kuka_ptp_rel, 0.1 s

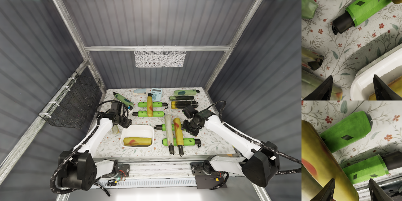R joints 26 78 60 -66 1 56, 214 -199 113, 8 4 -100, -49 -87 -8, 52. L joints -7 77 55 -43 11 26, 303 238 115, 37 -23 -90, -57 -82 -3, 60. Camera -53 57 795, 63 -1 -77, -2 -100 -1

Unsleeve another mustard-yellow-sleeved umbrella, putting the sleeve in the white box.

R: PTP_REL {A1 4.14, A2 -1.46, A3 -0.71, A4 -0.92, A5 0.69, A6 1.27}
R: GRIP(53.2)
L: PTP_REL {A1 -0.33, A2 0.73, A3 0.86, A4 -0.91, A5 0.96, A6 1.99}
L: GRIP(61.0)
